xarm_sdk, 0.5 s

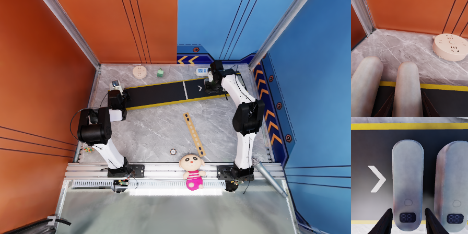R 509 -186 64, 28 5 -96, 18 -98 0, 45. L 494 390 56, 89 22 -41, 24 -97 0, 34. Camera 5 33 853, 36 0 -93, 2 -100 0
right.set_servo_cartesian([509.1, -186.0, 63.7, 180.0, -16.6, 10.4])
right.set_gripper_position(404)
left.set_servo_cartesian([493.8, 390.1, 55.8, 179.8, -66.1, 13.9])
left.set_gripper_position(306)

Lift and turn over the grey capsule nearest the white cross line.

right.set_servo_cartesian([448.9, -159.6, 143.2, 179.9, -16.8, 11.0])
right.set_gripper_position(412)
left.set_servo_cartesian([446.1, 298.9, 151.7, 138.6, -51.3, 42.7])
left.set_gripper_position(131)
